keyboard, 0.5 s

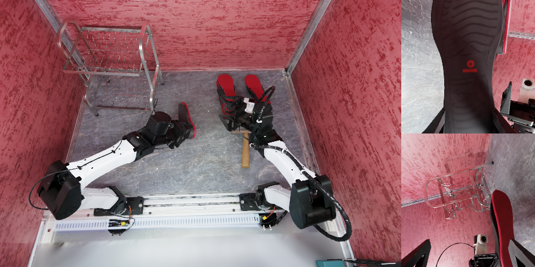R 95 716 487, -74 20 65, 1 96 -28, 94. L -49 783 412, 65 59 48, 42 -81 42, 49. Camera 955, 1 89 46, 100 -1 0

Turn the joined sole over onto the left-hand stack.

L> d5 r15 w30 i4 l17 x15
